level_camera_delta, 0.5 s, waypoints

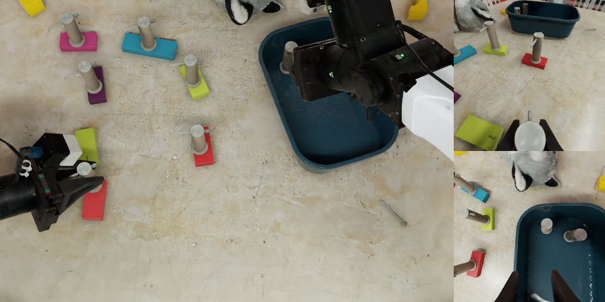R 108 717 404, -32 81 49, 93 15 35, 33. L -197 782 265, 79 46 40, 46 -2 -89, 20. Camera 853, 0 93 36, 100 0 0

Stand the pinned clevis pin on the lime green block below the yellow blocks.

R540524572491530481501 L439489539504486497480
